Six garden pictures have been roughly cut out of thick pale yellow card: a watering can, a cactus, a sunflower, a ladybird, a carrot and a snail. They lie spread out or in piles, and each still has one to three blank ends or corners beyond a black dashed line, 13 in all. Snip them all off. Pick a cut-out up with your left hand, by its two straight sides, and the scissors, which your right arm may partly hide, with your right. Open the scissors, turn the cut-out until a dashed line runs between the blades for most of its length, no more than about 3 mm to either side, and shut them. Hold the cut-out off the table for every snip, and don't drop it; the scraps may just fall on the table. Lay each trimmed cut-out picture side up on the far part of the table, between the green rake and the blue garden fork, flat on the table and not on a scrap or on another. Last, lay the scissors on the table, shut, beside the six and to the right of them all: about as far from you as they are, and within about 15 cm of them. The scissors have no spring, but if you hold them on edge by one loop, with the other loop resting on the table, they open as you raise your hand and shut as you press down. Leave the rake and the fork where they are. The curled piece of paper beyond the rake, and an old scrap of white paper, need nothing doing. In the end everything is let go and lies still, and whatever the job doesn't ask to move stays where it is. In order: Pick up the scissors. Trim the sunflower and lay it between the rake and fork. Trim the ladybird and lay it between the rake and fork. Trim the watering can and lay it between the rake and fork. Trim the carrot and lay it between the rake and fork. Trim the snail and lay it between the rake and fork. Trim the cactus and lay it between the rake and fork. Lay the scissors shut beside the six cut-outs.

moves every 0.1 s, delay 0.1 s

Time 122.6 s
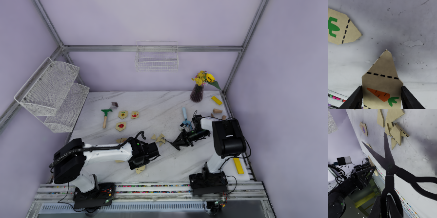C551 R514704350414546477550585484008 L466717325487597519592504540054

L517493535510525496500
L520493536511526496500
L521494536511526495500
L521495536511527495500
L520496537511527495500
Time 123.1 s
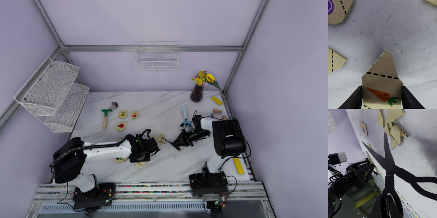C551 R514704350414546477550585484008 L469716333495596527599502511054

L519498536511527495500
L519498535511527495500
L520498535511527494500
L524497535511527493500
L527497535510528492500
